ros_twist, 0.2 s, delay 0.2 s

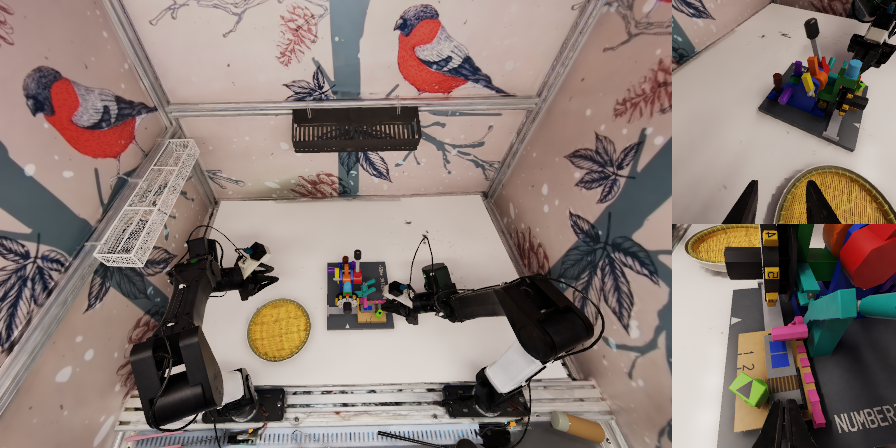R 244 -81 44, 13 84 -52, 99 -15 -1, 1. L 284 242 184, 38 -77 -52, -90 -44 0, 32. Camera -119 63 883, 64 0 -77, -2 -100 -1

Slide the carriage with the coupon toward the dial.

right_twist: {linear: {x: 0.001, y: -0.002, z: 0.001}, angular: {x: -0.01, y: 0.01, z: 0.00}}
right_gripper: {position: 0.001}
left_twist: {linear: {x: 0.000, y: 0.000, z: 0.000}, angular: {x: 0.00, y: 0.00, z: 0.00}}
left_gripper: {position: 0.032}
